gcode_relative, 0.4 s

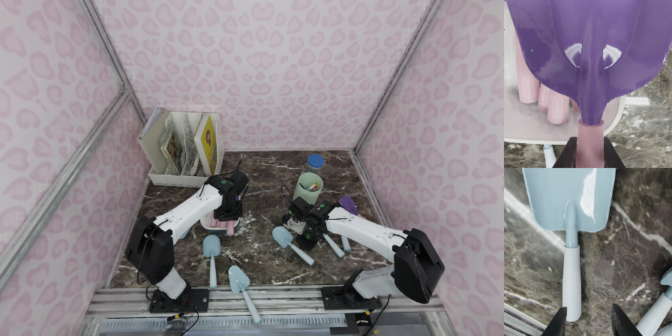R 175 -161 74, 0 0 -100, 74 -68 0, 34. L 260 131 128, 10 -3 -99, 6 -100 4, 22. Camera -119 60 894, 64 -2 -77, -2 -100 1

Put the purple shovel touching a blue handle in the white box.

T1 G91 G1 X0.0 Y0.0 Z0.0 A0.0 B0.0 C0.0 S35.0
T2 G91 G1 X28.6 Y34.9 Z-4.1 A0.7 B-0.3 C-0.2 S0.0
